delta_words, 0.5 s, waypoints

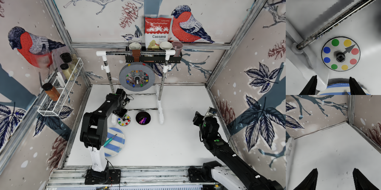R 396 717 421, 23 34 91, 94 17 -30, 58. L -153 815 467, 0 99 11, 86 6 -50, 50. Camera 894, 1 77 63, 100 -1 0

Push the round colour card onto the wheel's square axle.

R right 20 down 18 near 3 tipnear 4 ccw 2 tipright 4 open 1 L right 4 down 7 near 10 tipnear 5 cw 1 close 1
